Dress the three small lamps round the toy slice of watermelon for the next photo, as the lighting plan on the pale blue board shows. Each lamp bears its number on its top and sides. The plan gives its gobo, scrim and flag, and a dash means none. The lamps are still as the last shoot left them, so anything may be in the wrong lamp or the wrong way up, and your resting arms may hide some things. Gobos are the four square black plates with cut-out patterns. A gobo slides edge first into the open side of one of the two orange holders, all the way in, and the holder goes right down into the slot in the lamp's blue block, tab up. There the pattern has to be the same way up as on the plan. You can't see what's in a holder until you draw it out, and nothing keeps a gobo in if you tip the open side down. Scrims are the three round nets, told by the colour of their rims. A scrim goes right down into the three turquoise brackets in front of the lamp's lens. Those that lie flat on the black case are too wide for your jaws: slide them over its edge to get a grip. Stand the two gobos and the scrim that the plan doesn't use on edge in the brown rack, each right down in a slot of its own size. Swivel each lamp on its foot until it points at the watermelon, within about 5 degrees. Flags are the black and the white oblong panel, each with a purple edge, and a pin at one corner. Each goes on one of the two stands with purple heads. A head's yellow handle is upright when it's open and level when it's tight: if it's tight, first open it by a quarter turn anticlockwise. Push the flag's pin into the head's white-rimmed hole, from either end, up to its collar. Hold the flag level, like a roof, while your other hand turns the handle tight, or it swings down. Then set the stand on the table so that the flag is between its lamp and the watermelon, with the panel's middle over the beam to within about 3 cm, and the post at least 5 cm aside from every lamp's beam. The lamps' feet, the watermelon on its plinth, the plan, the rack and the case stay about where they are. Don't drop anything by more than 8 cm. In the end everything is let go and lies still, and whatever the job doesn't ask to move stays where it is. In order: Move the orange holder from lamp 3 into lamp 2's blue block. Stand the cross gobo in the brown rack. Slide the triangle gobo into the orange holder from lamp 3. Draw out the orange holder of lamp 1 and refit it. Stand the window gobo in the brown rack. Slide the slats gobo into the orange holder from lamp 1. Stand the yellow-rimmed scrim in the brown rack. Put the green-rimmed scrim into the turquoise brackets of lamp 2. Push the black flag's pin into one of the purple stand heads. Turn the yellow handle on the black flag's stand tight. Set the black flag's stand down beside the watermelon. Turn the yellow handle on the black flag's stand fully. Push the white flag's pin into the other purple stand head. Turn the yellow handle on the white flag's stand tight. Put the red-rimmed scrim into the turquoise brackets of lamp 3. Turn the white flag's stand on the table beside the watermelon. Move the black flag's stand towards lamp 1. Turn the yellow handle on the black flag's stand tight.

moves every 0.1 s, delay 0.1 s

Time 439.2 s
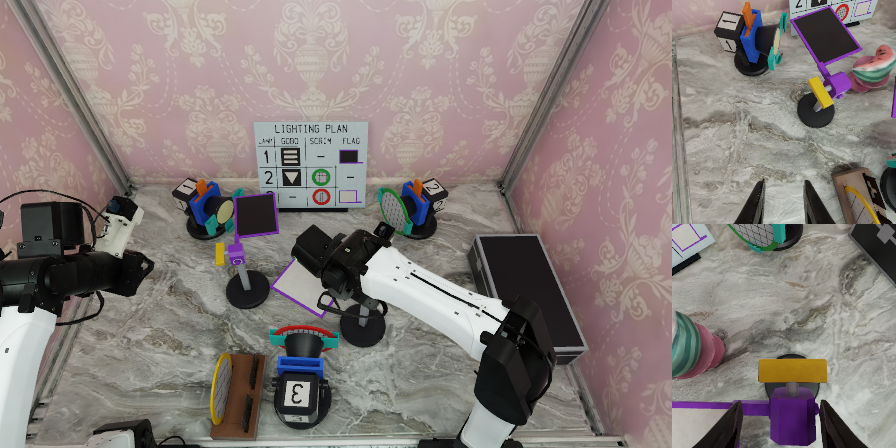C551 R518673360526583550584506446055 L418650353515577562597500477026

R500519488490500499500
R499508487490500499500
R496494487492500499500
R496475488494499500500
